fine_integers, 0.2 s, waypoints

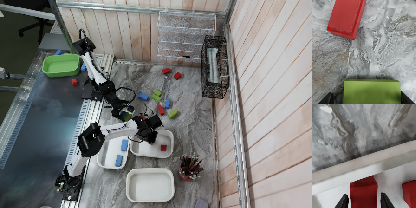R 387 -45 42, 19 11 -98, 94 -29 15, 40. L 219 111 18, 48 -19 -86, -37 -93 -1, 78. Camera 451 -510 1233, -4 51 -86, 100 8 0
38659,-4526,4182,24806,18467,3391,4038,21879,11098,1832,28837,-5616,8076,7802

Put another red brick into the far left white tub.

38660,-4526,4191,24824,18463,3421,3982,21936,11342,3074,28644,-5660,8315,7830
